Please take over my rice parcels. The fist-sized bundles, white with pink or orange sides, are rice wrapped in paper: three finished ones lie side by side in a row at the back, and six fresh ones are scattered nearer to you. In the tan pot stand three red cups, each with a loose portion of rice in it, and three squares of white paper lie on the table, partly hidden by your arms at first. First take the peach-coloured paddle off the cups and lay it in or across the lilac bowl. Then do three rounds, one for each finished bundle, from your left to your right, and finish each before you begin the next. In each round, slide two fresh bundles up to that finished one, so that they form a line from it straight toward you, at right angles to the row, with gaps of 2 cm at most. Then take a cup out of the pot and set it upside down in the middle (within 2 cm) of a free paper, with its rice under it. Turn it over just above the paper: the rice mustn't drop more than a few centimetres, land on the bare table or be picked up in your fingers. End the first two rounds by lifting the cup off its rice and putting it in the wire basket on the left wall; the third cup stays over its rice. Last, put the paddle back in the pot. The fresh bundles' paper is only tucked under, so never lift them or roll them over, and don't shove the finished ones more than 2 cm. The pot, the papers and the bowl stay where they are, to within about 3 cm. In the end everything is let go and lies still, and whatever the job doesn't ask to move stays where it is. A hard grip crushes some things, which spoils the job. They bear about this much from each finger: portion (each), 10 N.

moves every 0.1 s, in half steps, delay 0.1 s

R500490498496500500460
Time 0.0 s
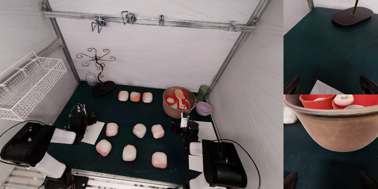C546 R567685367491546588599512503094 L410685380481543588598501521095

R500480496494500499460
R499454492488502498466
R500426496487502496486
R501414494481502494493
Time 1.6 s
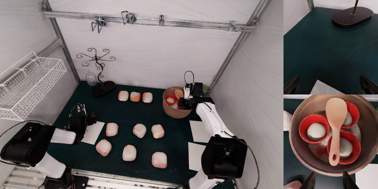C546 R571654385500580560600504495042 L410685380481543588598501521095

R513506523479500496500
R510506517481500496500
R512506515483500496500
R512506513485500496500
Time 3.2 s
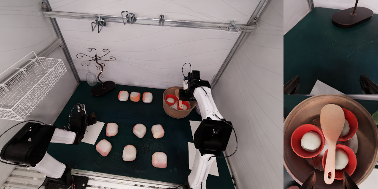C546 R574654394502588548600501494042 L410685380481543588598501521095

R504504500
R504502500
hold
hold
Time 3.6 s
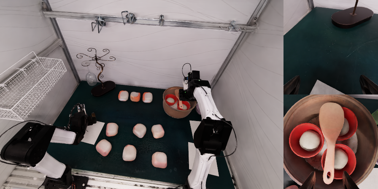C546 R574655394502588547600500494042 L410685380481543588598501521095

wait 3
R501508508
R502516514
R501536526500502500500
R502544536
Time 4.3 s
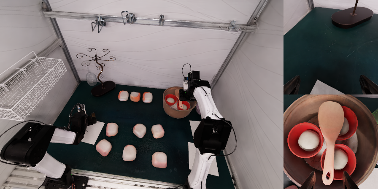C546 R574657394503589546600500494042 L410685380481543588598501521095

R503544540
R502526532506504501500
R499516526508504501500
R499510522508504501500
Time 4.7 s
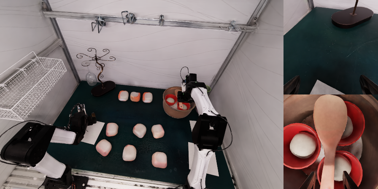C546 R575664398503590544600500494042 L410685380481543588598501521095

R498518518506504501500
R498526514
R497530510
R497532506
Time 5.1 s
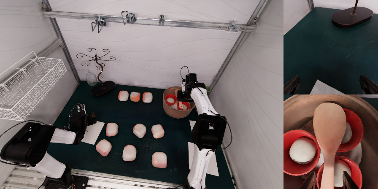C546 R575665401503588547600500494042 L410685380481543588598501521095

R497532504
R496532502
R496530502
R496524502
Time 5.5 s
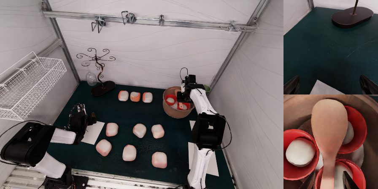C546 R575668401503588547600500494042 L410685380481543588598501521095

R496518502
R496514502
R496514500
R496514500
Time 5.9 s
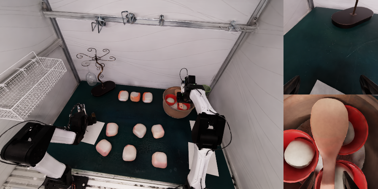C546 R575668401503588547600500494042 L410685380481543588598501521095

R496514499
R496512499500502502494
R496508500500500500494
R496500502500500500488
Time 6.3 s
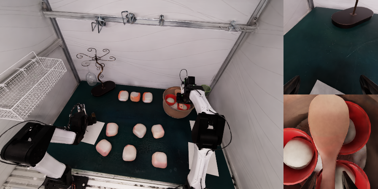C546 R575671400503589546600500492036 L410685380481543588598501521095

R499494504502500500488
R498494502502500500488
R498494502502500500488
R498496502500500500488
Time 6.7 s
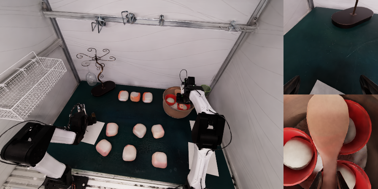C546 R576671401503588546600500492022 L410685380481543588598501521095

R500496502500500500488
R500496502500500500494
R500496502500500500494
R500496500500500500494
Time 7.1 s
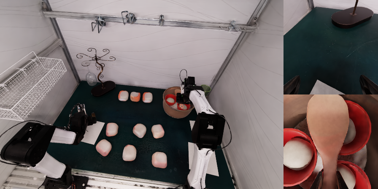C546 R576670401504588547600500492021 L410685380481543588598501521095

R500496498500500500504
R500498498
hold
hold
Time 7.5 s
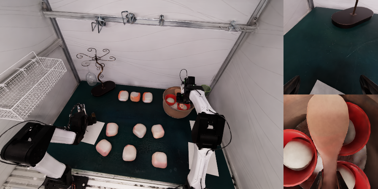C546 R576670401504588547600500492021 L410685380481543588598501521095

hold
hold
R500486500 L512500497498500498460
R500472500 L521498493496498499460
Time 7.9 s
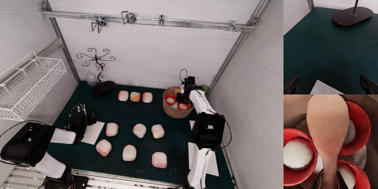C546 R576670401504589546600500492021 L410685380481543588598501521076

R502444500 L548496484491494495474
R503428496 L566488478489490493494
R505444491 L552484481491490495500
R520470479 L545490476487484496500
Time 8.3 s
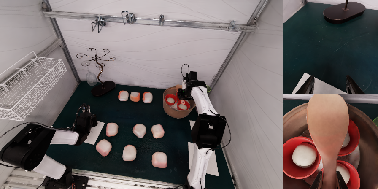C546 R576657403504586551600500492021 L423684378485547587598499518051

R535496470492500501500 L546500468483480496500
R547506470492500501500 L550500468483482496500
R565504470 L550496466483482496500
R572500467502496500500 L540496465483480496500
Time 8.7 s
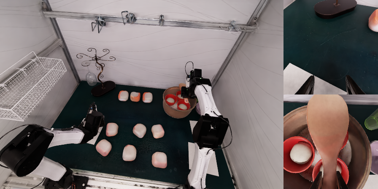C546 R583656400506587548599500489021 L433684375483554582598498522051

R578500464504496500500 L546494464483480496500
R557486473508494499500 L527498471486482500500
R556466483516492498500 L525506471484482500500
R557458485520492498500 L528514466480482502500
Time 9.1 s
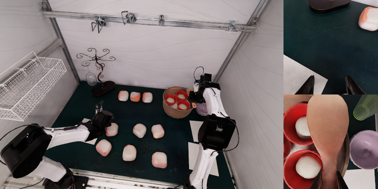C546 R595661395507589545599500486021 L442681372482559579596494527051

R568462480520492498500 L544512464480484502500
R558466483516494498500 L533508470484486504500
R561470484516492496500 L530506466482484504500
R558472483516490498500 L536506463480484504500
